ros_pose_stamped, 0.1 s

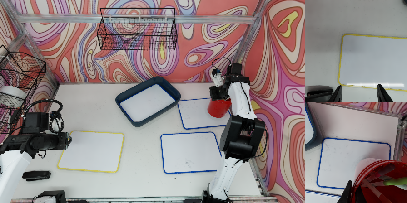R 484 -393 176, 50 10 -86, 19 -98 -1, 8. L 238 309 172, 49 0 -87, 1 -100 0, 52. Camera -120 -74 868, 63 0 -77, -1 -100 0
right_pose: {position: {x: 0.4843, y: -0.3934, z: 0.1765}, orientation: {x: -0.960, y: -0.090, z: -0.264, w: 0.028}}
right_gripper: {position: 0.0075}
left_pose: {position: {x: 0.2377, y: 0.3088, z: 0.1719}, orientation: {x: -0.968, y: -0.003, z: -0.251, w: 0.002}}
left_gripper: {position: 0.0518}

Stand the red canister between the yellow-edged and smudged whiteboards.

right_pose: {position: {x: 0.4636, y: -0.3494, z: 0.1970}, orientation: {x: -0.949, y: -0.141, z: -0.279, w: 0.036}}
right_gripper: {position: 0.0000}
left_pose: {position: {x: 0.2377, y: 0.3088, z: 0.1721}, orientation: {x: -0.968, y: -0.002, z: -0.251, w: 0.002}}
left_gripper: {position: 0.0523}
